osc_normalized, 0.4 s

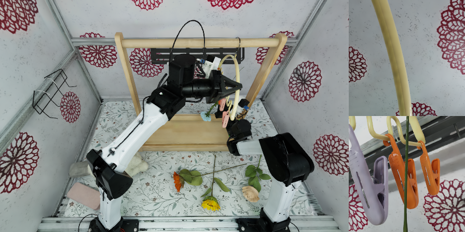R 498 -175 260, 90 25 36, 38 -84 -38, 1. L 323 -138 478, 5 -100 -2, -35 -4 94, 6. Camera -59 59 798, 64 -1 -77, -1 -100 0

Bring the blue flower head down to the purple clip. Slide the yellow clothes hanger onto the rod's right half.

[0.000, 0.000, 0.000, 0.000, 0.000, 0.000, 1.00, -0.001, -0.038, 0.041, 0.005, 0.000, 0.128, 1.00]
